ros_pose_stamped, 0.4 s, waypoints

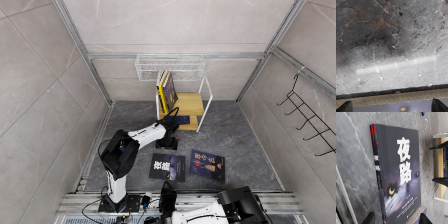R 64 75 72, 82 13 -55, 57 -17 81, 44. L 282 65 54, 0 -9 -100, -14 -99 9, 85. Camera -50 65 801, 65 0 -76, 0 -100 0
right_pose: {position: {x: 0.0641, y: 0.0751, z: 0.0719}, orientation: {x: 0.652, y: 0.592, z: 0.397, w: 0.258}}
right_gripper: {position: 0.0444}
left_pose: {position: {x: 0.2821, y: 0.0646, z: 0.0539}, orientation: {x: 0.997, y: -0.068, z: 0.001, w: 0.044}}
left_gripper: {position: 0.0847}

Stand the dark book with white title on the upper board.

right_pose: {position: {x: 0.0491, y: 0.0601, z: 0.0632}, orientation: {x: 0.624, y: 0.624, z: 0.358, w: 0.306}}
right_gripper: {position: 0.0453}
left_pose: {position: {x: 0.2848, y: 0.0650, z: 0.0457}, orientation: {x: 0.999, y: -0.054, z: -0.001, w: 0.002}}
left_gripper: {position: 0.0851}
